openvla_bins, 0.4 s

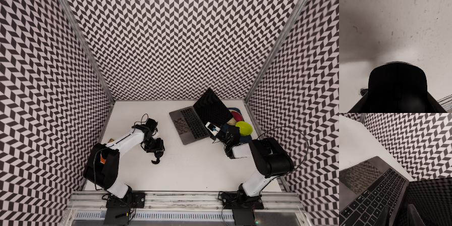R 239 78 890, -59 -49 64, 61 -79 -5, 22. L -65 228 853, 38 59 72, 93 -23 -30, 58. Camera 874, -3 -63 -78

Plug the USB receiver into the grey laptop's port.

102 132 124 155 117 79 59 142 115 125 129 155 79 48
